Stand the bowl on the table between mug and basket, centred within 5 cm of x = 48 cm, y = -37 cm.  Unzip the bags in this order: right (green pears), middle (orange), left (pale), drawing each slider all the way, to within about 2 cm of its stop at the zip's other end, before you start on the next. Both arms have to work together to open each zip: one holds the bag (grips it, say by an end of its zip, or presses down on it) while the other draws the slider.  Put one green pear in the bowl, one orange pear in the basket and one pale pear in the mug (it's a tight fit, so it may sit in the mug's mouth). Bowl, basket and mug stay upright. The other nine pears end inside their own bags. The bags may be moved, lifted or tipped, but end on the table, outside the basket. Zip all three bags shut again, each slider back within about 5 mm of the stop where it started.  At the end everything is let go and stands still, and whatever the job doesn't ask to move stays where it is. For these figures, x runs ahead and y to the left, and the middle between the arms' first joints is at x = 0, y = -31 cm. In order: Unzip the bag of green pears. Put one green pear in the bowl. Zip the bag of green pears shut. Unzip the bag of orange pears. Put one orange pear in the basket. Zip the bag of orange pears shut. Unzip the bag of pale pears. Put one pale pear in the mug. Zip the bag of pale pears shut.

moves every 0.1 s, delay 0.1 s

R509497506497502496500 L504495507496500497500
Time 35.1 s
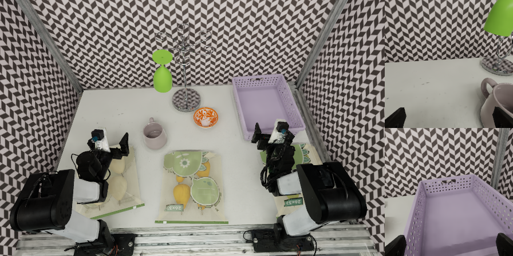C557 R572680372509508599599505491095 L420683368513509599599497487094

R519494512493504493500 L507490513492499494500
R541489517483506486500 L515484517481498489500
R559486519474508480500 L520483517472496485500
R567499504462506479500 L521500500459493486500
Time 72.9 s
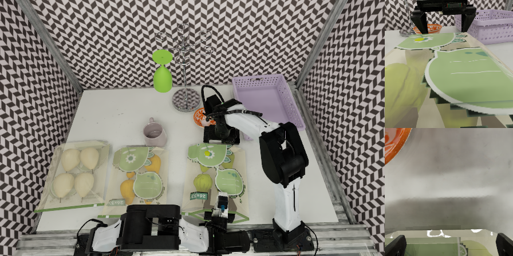C557 R525705366501600508600500491095 L521706316512515598599502488068

R500503494 L500497506501498497500
R501503495 L500498506500498497500
R501503494 L500500505
R501503494 L500501504
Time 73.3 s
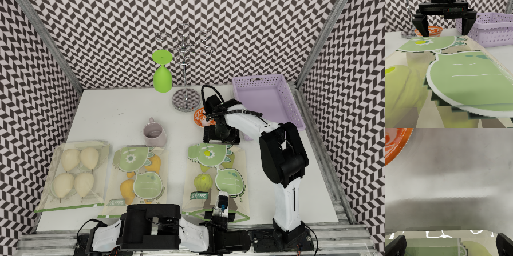C557 R525705366501600508600500491095 L521705316511514598599502489068

R501502494 L500501504
R501502494497501499500 L499502503
R501502494497501499500 L500502502
R501502494497501499500 L500503501
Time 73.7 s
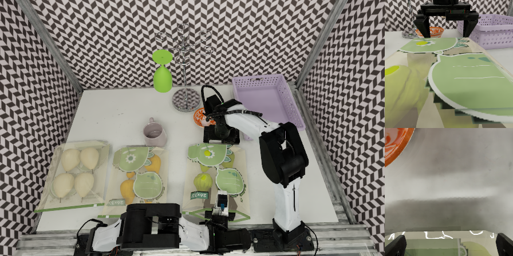C557 R525705367501600509600500492095 L521705317510513599600500490068

R501502494497501499500 L500503501
R501502494497501499500 L500503501
R501502494497501499500 L500503500499501501460
R501502494497501499500 L500503501499501501460
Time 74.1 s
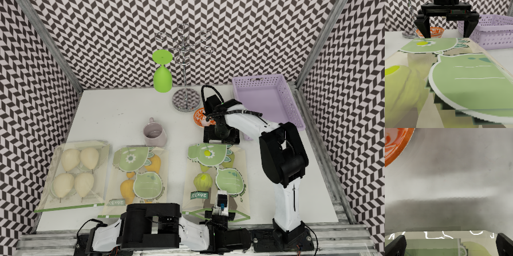C557 R525705367501600509600500492095 L521705317509513599600500490058

R501502494497501500500 L501503500499501501460
R501502494497500500500 L501503500499501500471
R501502494 L501503500499501500481
R500502494 L501503499
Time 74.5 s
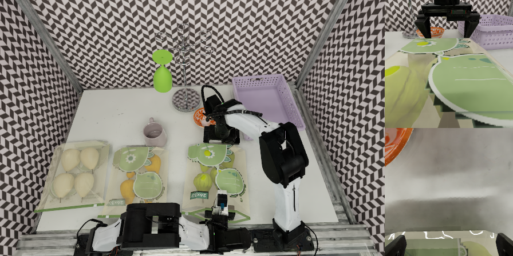C557 R525705366501600509600500491095 L521705317509513599600500491000

R500502494 L501503499
R500502494 L501503499
R501502494 L501503499
R500502494 L501503499
R500502494 L501503499
R500502494 L501503499
R501502494 L501503499
R500502494 L501503499
R501502494 L500503499
R501502494 L500503499
R501499503498500500500 L501503499499501501540
R502495513500500500500 L500503500499501501540
R502488519501500500500 L500502500499501501540
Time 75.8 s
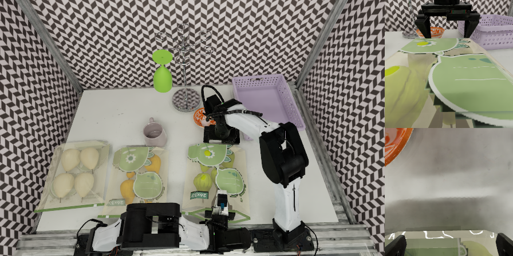C557 R525705366501600508600500491095 L521705317509514599600499491027

R503486527503500500500 L500502499500501501519
R502475521504500500500 L501501496500501501512
R503465516505500499500 L501501493
R500469501504500499500 L501501492
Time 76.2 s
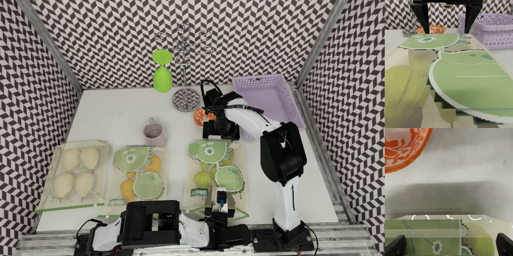C557 R524698367500600504600500492095 L521705319509515599600499492058

R497476490504500500500 L501500493
R494486470503501501500 L501500494
R487493455503500501500 L500500495
R482497451504501502500 L500500496
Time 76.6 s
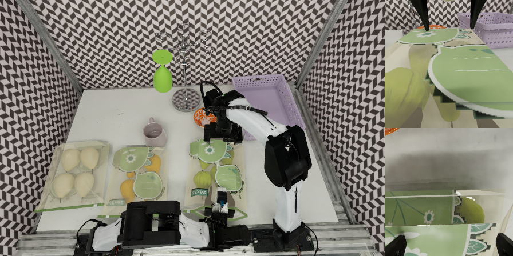C557 R525693356503600498600497492095 L521705319509515598600500491058

R480498455505502504500 L500499498
R482504474506503505500
R484509490508504505500
R487517508509504504500
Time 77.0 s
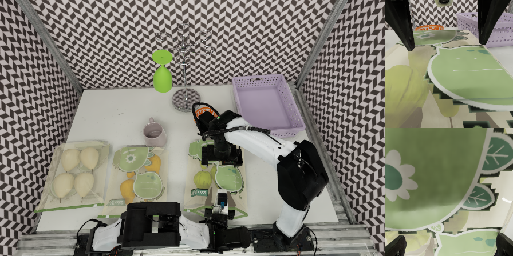C557 R523694334504600491600496494095 L521706318510515598600500490058

R490524516509503503500
R494527516506502501500 L501497499495500500500
R497533512503501498500 L502493498490499500500
R498530512502500497500 L504493494492499499500
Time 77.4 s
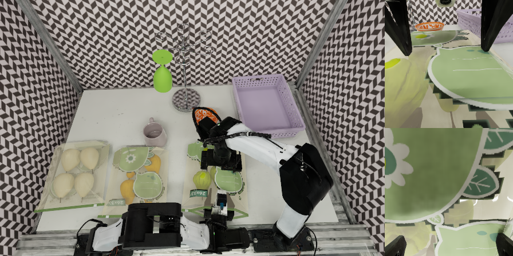C557 R522697332501600492600498491095 L520708317510518598599502490058

R499528513502500496500 L504490490497498497500
R499528513502500496500 L502490482505499496500
R499528513503499496500 L501492474511501496500
R500527513503499496500 L499491468510503497500
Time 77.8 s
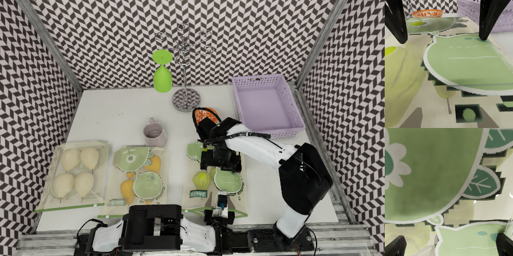C557 R521698331500600490600499491095 L521711313510524596599501489058

R501525517505500496500 L498488466508504497500
R503525521506500495500 L498488461505507498500
R502524522507500495500 L498488463504507498500
R502524522507500495500 L493492467501507499500
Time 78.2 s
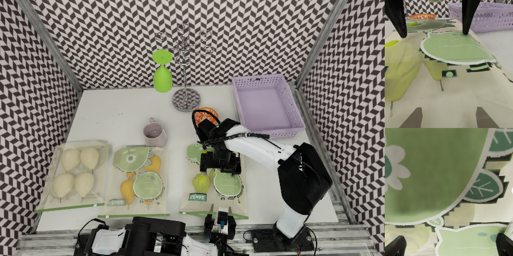C557 R521698329500599488600499491095 L522710301518519597598500482058

R502524522507500495500 L492492468500507500500
R502523529508501495500 L493491469498507500500
R502523535509502495500 L493490471498507500500
R502522542511503496500 L495490484498504500500
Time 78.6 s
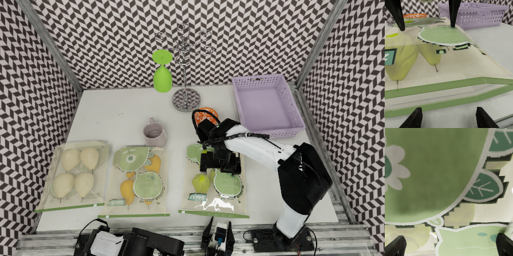C557 R521698329500599487600499491095 L521710290526519595596500473058

R502522548512503496500 L496490494497502500500
R503522554514504496500 L496491501
R503521559515504496500 L497491502
R501513550515503497500 L499492502
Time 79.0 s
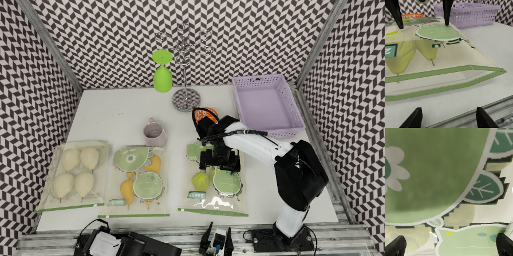C557 R520698332499599486600499491095 L520709286529519594595500470058

R499505542515502499500 L499493502
R500492537514502499500 L499494501
R500478538514502499500 L499497501
R504477553515502499500 L498500501
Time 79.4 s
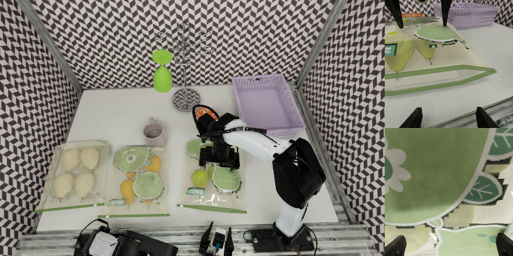C557 R520697335499599488599500490095 L520707286530521593595498470058

R509480563515501499500 L498502501
R519490580514501497500 L494501505501498501500
R525498592514499496500 L490500508
R527500597515498496500 L485499513501496500500
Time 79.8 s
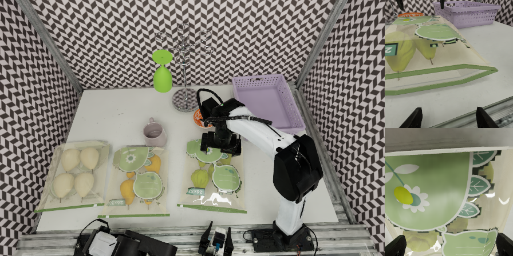C557 R522690349498600495599502486095 L519707287529522593595500470058

R527499595515497496500 L482498516500496499500
R521507573513496496500 L484495515500496497500
R515517555512496496500 L485495513500496496500
R510533533510496496500 L493496507499497495500
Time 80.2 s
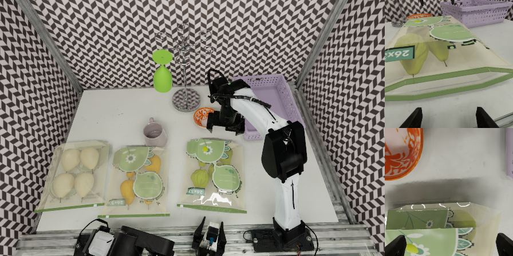C557 R529691370498600501599502485095 L513707291525522594596503473058

R505544527510497497500 L498498504500498496500
R502541523510498498500 L499499502500499497500
R500529526513499499500 L500499502
R498515531514499500500 L500499502
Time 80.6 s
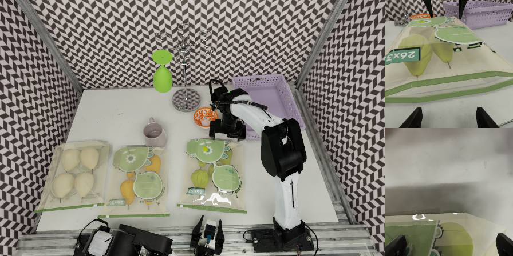C557 R531702368501600497599499487095 L512707292525522594597502474058

R498507531514499500500 L501498502500499497500
R498500531514499500500 L501498501500499497500
R499500529513499499500 L501498500
R499499528512499499500
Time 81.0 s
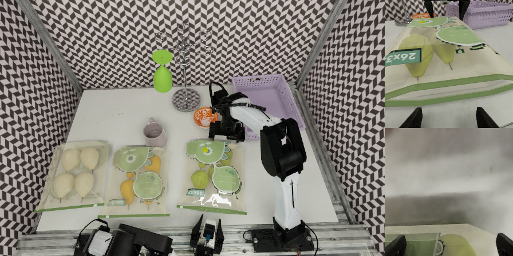C557 R531705369500600499599500487095 L512707292524522595597500475058

R499498528512499499500 L501498500
R499498525511499499500
R498498521509499500500 L501498500
R498499517507500500500
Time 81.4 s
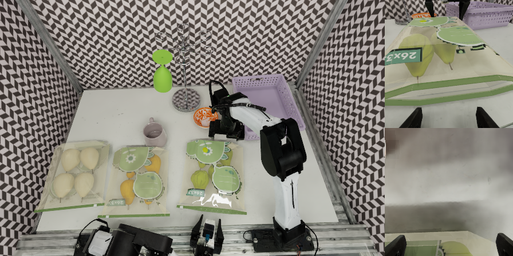C557 R531705372501600505599499487095 L512707292524522595597499475058

R498499511504500501500 L501498500
R499500507
R499502502
R500503499
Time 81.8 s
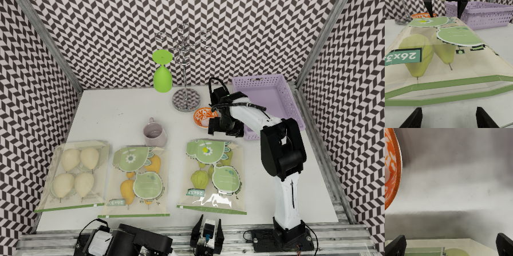C557 R530704376501599510599500488095 L512707292524522595597499475058

R501503498
R501503498
R501502498
R500501498
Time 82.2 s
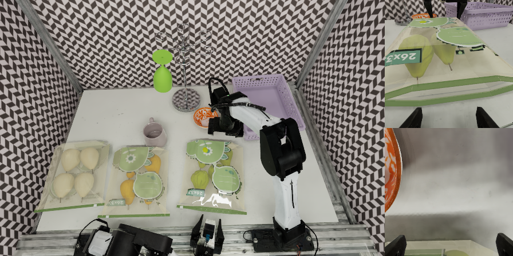C557 R530705376501599510599500488095 L512707292524521595597499475058

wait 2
L500494502494496501508
L500487504489493502508
L499482511481489504513
L494482516475487506509
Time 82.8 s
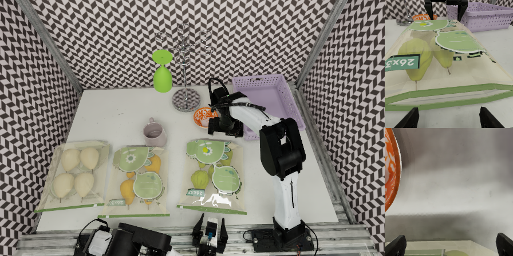C557 R530705376501600510599500488095 L514703293521524595598497479068

L492495524473490508505
L493508527474495509500
L493526516480500509500
L497537504486503508500
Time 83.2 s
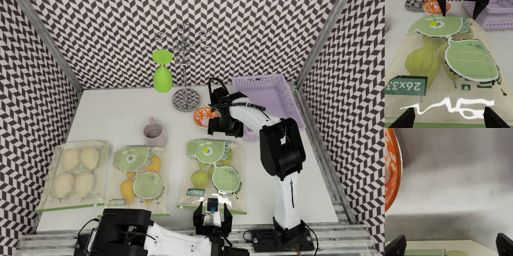C557 R530705376501600510599501488095 L513696303509544589600494492074

L500541492491504506500
L502540488493504504500
L501540487495503504500
L498541486496503505500
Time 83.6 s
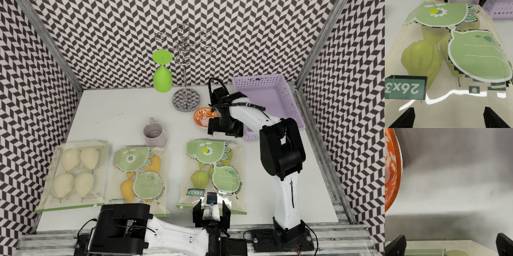C557 R530705376501600510599501488095 L513701305509549586600495492074

L498539485496503505500
L497537486496502504500
L497535488496501503500
L496535488496501502500
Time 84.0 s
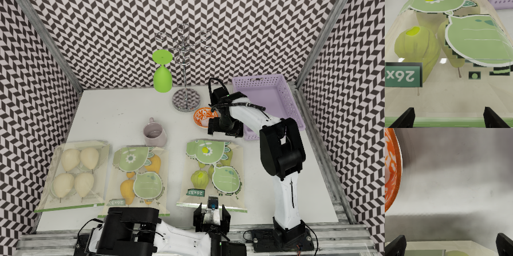C557 R530705376501600510599501488095 L513706303509550586600498490074

L496532490496501502500
L496529491496501502500
L496526493496500503500
L495524493496500503500
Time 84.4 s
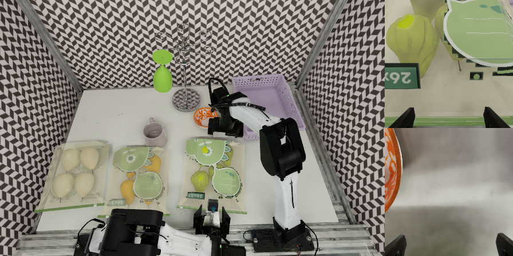C557 R530705376501600510599501488095 L513709302510550586599498490074

L495524493496500503500
L496523493496501503500
L496521493496501503500
L497515495496500502500
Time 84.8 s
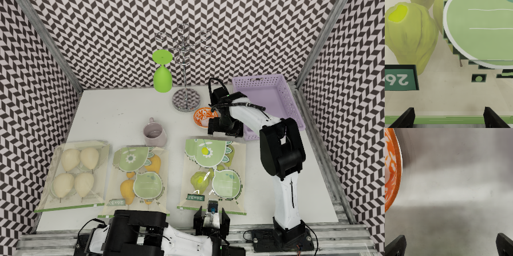C557 R530705376501600510599501488095 L513712301510551586599498490074

L498507497
L499505499
hold
hold
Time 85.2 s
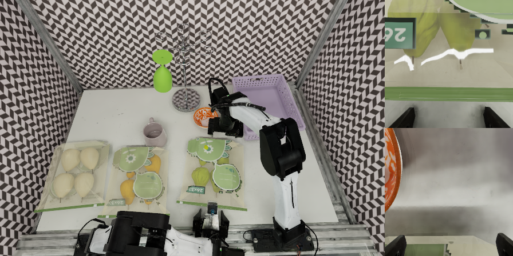C557 R530705375501600510599501488095 L512715300509553584599499490074

hold
hold
hold
hold
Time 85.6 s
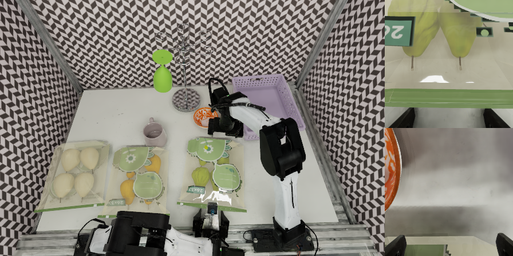C557 R530705375501600510599500488095 L512715300509553584599499490074

L499496493
L498492487500501500500
L498476487504501500500
L499460489508501500500
L502450499509501498500
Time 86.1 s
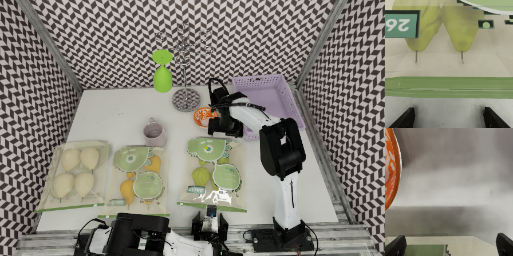C557 R530705375501600510599500488095 L511714297509554584599500490074

L503443510509500497500
L503450525505501497500
L508458535500501497500
L508476533
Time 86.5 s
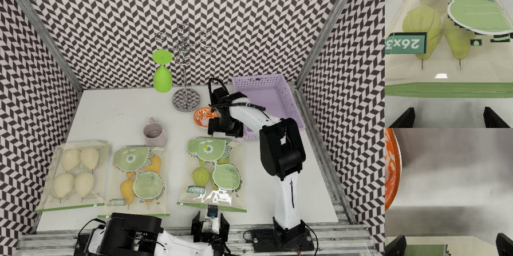C557 R530705375501600510599500488095 L511706298508554584600500490074

L506494522
L504506506502504500500
L505509499503504500500
L505510497503503499500
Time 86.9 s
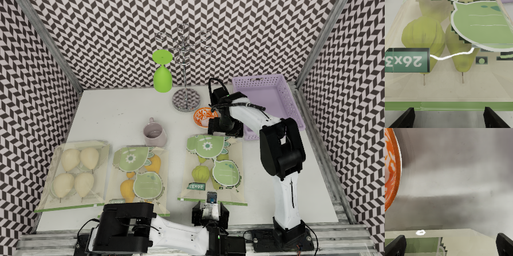C557 R530705375501600510599501488095 L511706305507556583600499492074

L504511496504502500500
R494496497498500500500 L503509495504502499500
R488494493497499500500 L504507495504502499500
R482490490495499501500 L503505496504501498500
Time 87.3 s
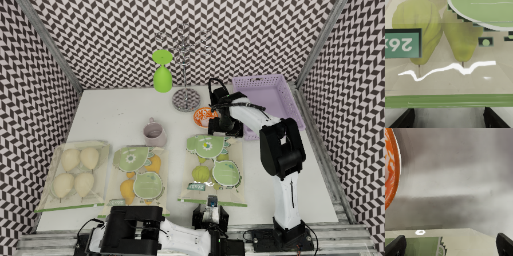C557 R530705375501600509599500488095 L512713303508556583600501490074

R475488487494499501500 L503505497504501498500
R473489484492500502500 L503500498504501498500
R475493481490500501500 L502498499503501498500
R483500478491501500500 L501498499503501499500
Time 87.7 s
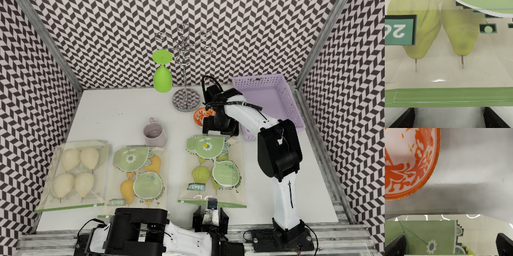C557 R523699373499600507599502490095 L512715302508555583600500490074

R490504476492501499500 L501498499503501499500
R495502476494502499500 L501498499503501499500
R497498476495501500500 L501498499
R496486476496501500500 L501498500
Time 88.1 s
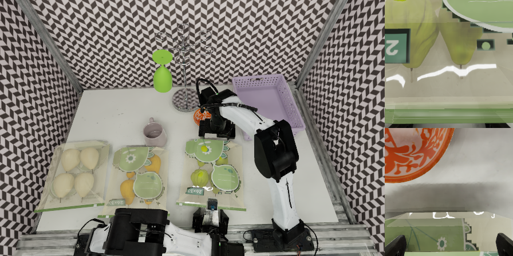C557 R521700369500600503599500490095 L512715302508555583599500490074

R495477476497500500500 L501498502
R494472476 L501498502
R496468478 L501498502
R497467479 L500498502
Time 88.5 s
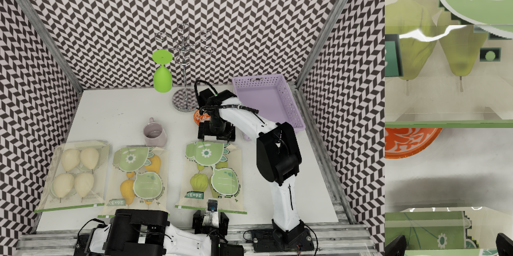C557 R520696364501600501599499490095 L512715302509553584599500489074

R497466479 L500498502
R497467479 L500498501
R496466479
R496467480501501502500
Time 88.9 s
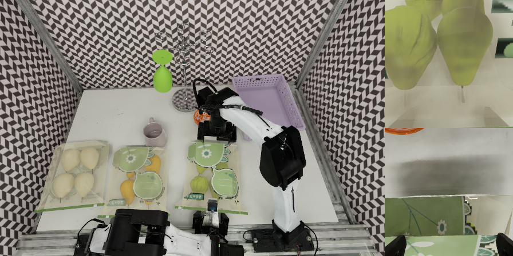C557 R519689358501600499599499490095 L512715302509553584599499489074

R496467481503501503500
R497469481504501504500
R498473481504501504500
R499483485502501503500
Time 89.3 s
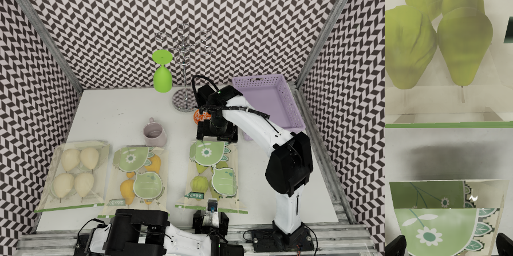C557 R518680354498600503599502490095 L512715302509553584599499489074

R498491490
R498496494
R498498495
R498497495
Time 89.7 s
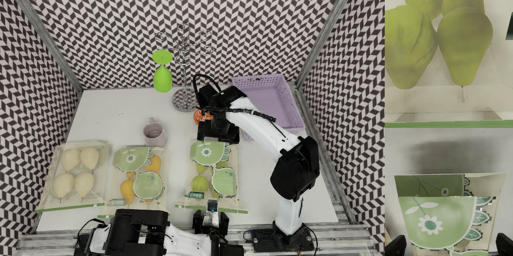C557 R518678352497600505599504489095 L512715302509553584599499489074

R498497496
R499497496
R500497498
R500497499
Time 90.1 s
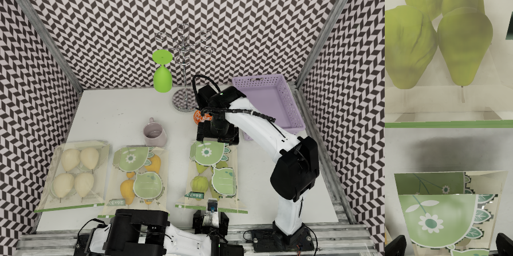C557 R518678351497600504599504489095 L512715302509553584599499489074

R500498499
hold
hold
hold
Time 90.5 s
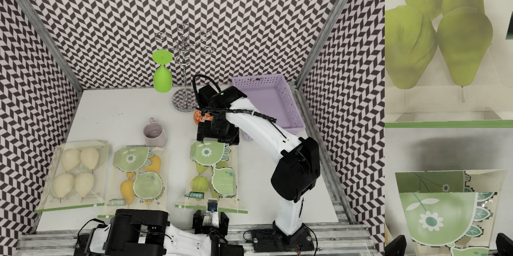C557 R518677351496600504599504489095 L512715302509553584599499489074

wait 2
R502504508 L500498494
R504508516501500499500 L500496487
R508518537502500498500 L499494480
R511529556504499497500 L500493473500499500500
R515537569504499496500 L497493474504500500500
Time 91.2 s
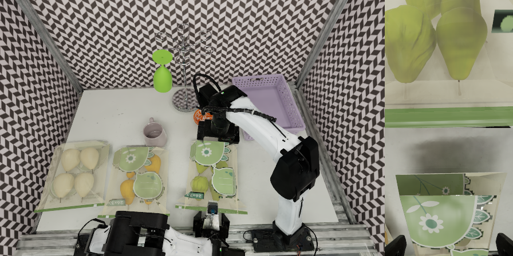C557 R518678354496600504599504489095 L513713298511553584599498489074

R517541570505498495500 L493494478508502501500
R512540553505496496500 L487492484518508500488
R507541536505496497500 L486487488527513498488
R504544519504497497500 L488487493528513497489
